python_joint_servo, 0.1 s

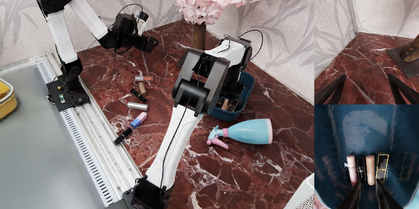R joints 26 133 114 -64 -1 -4, 435 -97 55, 11 7 -99, 49 -87 0, 34. L joints 0 87 23 40 -18 -7, 379 353 90, 86 30 -40, 32 -95 -3, 93. Camera -127 -553 738, 36 59 -72, 85 -52 0
right.servo_j([0.453, 2.317, 1.998, -1.119, -0.010, -0.071])
right.gripper.move(0.034)
left.servo_j([0.002, 1.526, 0.399, 0.692, -0.313, -0.119])
left.gripper.move(0.093)

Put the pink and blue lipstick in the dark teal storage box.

right.servo_j([0.527, 2.153, 1.931, -1.195, -0.003, 0.017])
right.gripper.move(0.040)
